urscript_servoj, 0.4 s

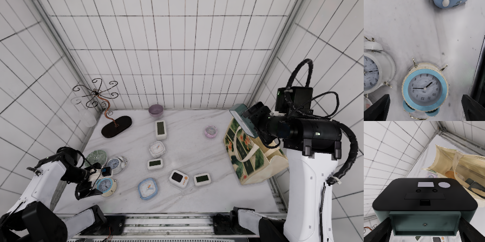R joints -6 75 112 -81 -3 48, 284 -327 400, 72 -2 -70, -56 -61 -56, 84. L joints 28 70 47 -73 19 107, 160 327 93, 6 -34 -94, -98 -20 1, 91. Camera -54 -59 800, 65 0 -76, 0 -100 0
servoj([-0.1068, 1.3046, 1.9553, -1.4168, -0.0584, 0.8418]) # right
rq_move(22) # right
servoj([0.4834, 1.2180, 0.8122, -1.2739, 0.3312, 1.8620]) # left
rq_move(3) # left

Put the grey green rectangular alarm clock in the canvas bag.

servoj([-0.3824, 1.3423, 2.0709, -1.4858, -0.2413, 0.7630]) # right
rq_move(84) # right
rq_move(0) # left
